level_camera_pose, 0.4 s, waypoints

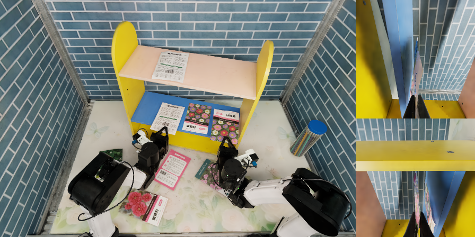R 201 696 469, 12 0 99, 1 100 0, 4. L -51 719 536, 25 3 97, 0 -100 3, 4. Camera 882, 1 77 64, 100 -1 0
R550674367512500599501600500004 L487680384525503597500400503004

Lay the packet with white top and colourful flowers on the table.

R549673367511499599502600500000 L487673382525500597500400500000
